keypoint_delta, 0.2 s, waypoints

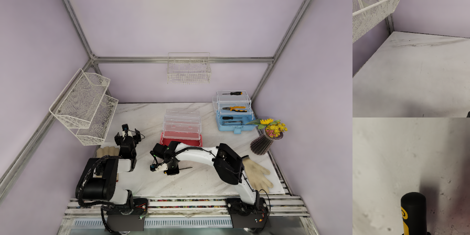R -22 842 284, -4 100 -4, -15 3 99, 14. L -296 748 483, -36 25 90, 93 11 34, 92. Camera 877, 0 78 63, 100 -1 0

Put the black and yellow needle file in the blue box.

R505427498490500512492498500 L500500500
